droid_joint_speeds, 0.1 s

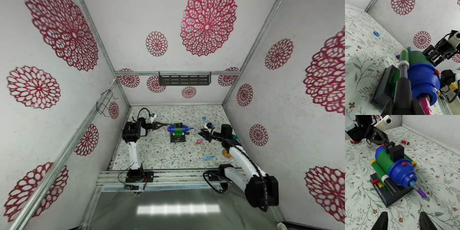R joints 2 56 32 -11 -49 -25, 268 -168 191, 53 77 -36, 82 -57 0, 35. L joints 2 128 55 70 87 -40, 398 151 107, 9 -100 1, -74 -6 68, 21. Camera -137 65 878, 65 -1 -76, -2 -100 0

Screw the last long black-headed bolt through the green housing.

[0.00, 0.00, 0.00, 0.00, 0.00, 0.00, 0.62, -0.06, 0.03, 0.09, -0.07, 0.02, 1.91, 0.84]
